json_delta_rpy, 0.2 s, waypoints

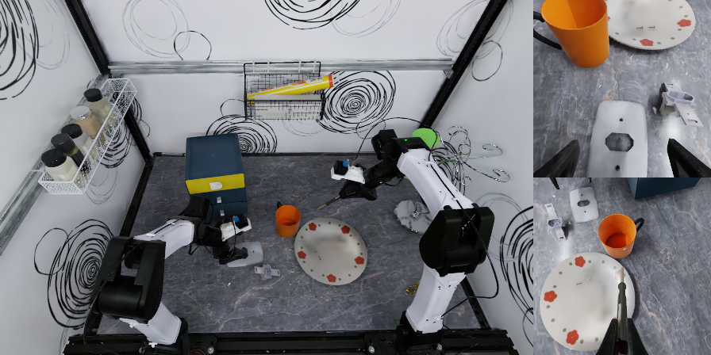R 381 -175 208, 5 59 -81, 100 -9 0, 9. L 283 145 79, 12 -73 -67, -97 -22 7, 83. Camera -119 74 886, 64 -1 -77, -1 -100 1

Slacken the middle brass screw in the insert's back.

{"right": {"position": {"x": 0.0, "y": -0.1, "z": 0.0}, "rotation": {"roll": 0.0, "pitch": 0.1, "yaw": 0.0}, "grip": 0.00}, "left": {"position": {"x": -18.8, "y": -10.1, "z": 9.7}, "rotation": {"roll": -3.6, "pitch": 17.0, "yaw": 12.0}, "grip": 0.76}}
